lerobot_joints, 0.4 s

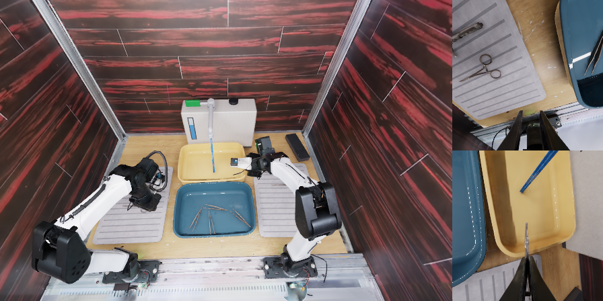R joints 13 96 68 -29 -18 -71, 396 -159 132, 43 41 -80, 90 -11 43, 7. L joints -18 78 61 -74 0 6, 208 241 131, -1 0 -100, -40 -92 0, 24. Camera -125 -57 894, 63 -1 -77, -3 -100 0
{"right_j1.pos": 12.7, "right_j2.pos": 95.6, "right_j3.pos": 68.3, "right_j4.pos": -29.5, "right_j5.pos": -17.6, "right_j6.pos": -71.2, "right_grip.pos": 7, "left_j1.pos": -18.2, "left_j2.pos": 78.2, "left_j3.pos": 61.4, "left_j4.pos": -73.5, "left_j5.pos": -0.1, "left_j6.pos": 5.8, "left_grip.pos": 25}

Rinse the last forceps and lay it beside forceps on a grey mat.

{"right_j1.pos": 1.2, "right_j2.pos": 90.5, "right_j3.pos": 65.3, "right_j4.pos": -44.9, "right_j5.pos": -27.5, "right_j6.pos": -83.3, "right_grip.pos": 0, "left_j1.pos": -18.2, "left_j2.pos": 78.2, "left_j3.pos": 61.4, "left_j4.pos": -73.5, "left_j5.pos": -0.1, "left_j6.pos": 5.8, "left_grip.pos": 25}
